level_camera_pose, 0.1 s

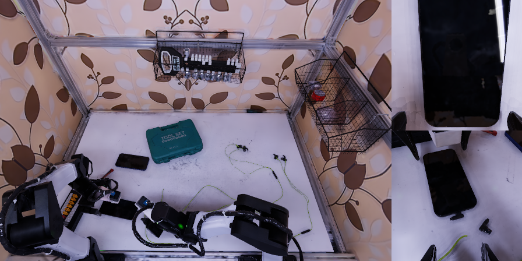R -180 832 276, -73 57 39, 48 2 88, 37. L -370 865 338, 23 97 -5, -19 -1 -98, 92. Camera 890, 0 77 64, 100 0 0
R455708319427557539548502588037 L408716334523597495481499402092

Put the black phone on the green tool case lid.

L409719333526596494481499402093
